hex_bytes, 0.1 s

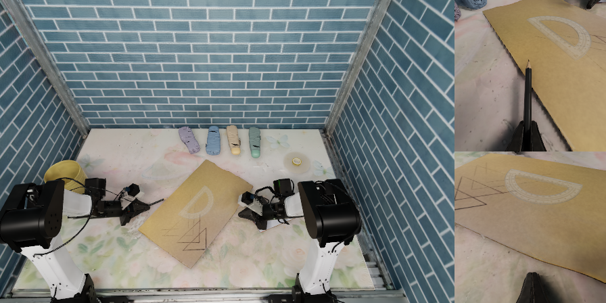R 62 849 437, -83 53 16, 19 1 98, 0. L -289 844 462, 78 53 35, 41 -1 -91, 7. Camera 862, 1 75 66, 100 -1 0

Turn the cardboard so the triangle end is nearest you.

7FD7FF802800800800FFF7F67FE805800800800FFF
